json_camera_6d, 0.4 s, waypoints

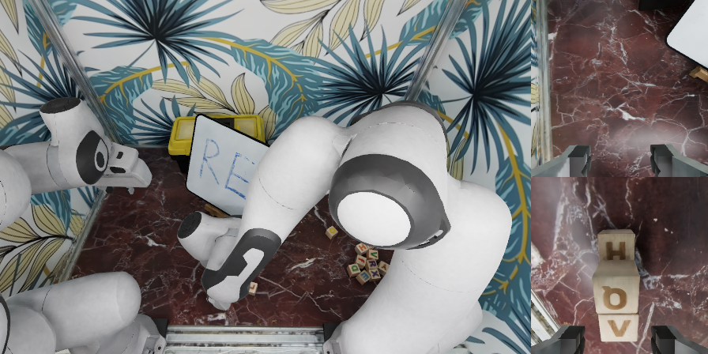R -67 293 794, 36 67 65, 30 -74 60, 46. L -399 34 754, -2 62 79, 100 3 0, 44. Camera 882, 2 -62 -79
{"right": {"position": [-0.067, 0.293, 0.794], "rotation": [-0.884, 0.022, 0.468, 0.298, -0.745, 0.598], "gripper": 0.046}, "left": {"position": [-0.399, 0.034, 0.754], "rotation": [0.023, -0.788, 0.615, 1.000, 0.031, 0.002], "gripper": 0.044}}

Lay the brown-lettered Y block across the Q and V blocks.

{"right": {"position": [0.103, 0.299, 0.779], "rotation": [-0.703, 0.217, 0.678, 0.355, -0.719, 0.598], "gripper": 0.047}, "left": {"position": [-0.399, 0.034, 0.754], "rotation": [0.023, -0.788, 0.615, 1.000, 0.031, 0.002], "gripper": 0.043}}
